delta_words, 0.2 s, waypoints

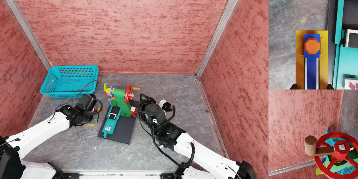R 41 600 428, -28 23 93, -5 97 -26, 36. L -221 757 418, 7 88 48, 99 -1 -14, 32. Camera 882, 1 78 63, 100 -1 0

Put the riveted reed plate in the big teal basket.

R tipaway 1 open 1 L left 73 up 26 away 26 tipnear 1 ccw 1 tipleft 1 close 6
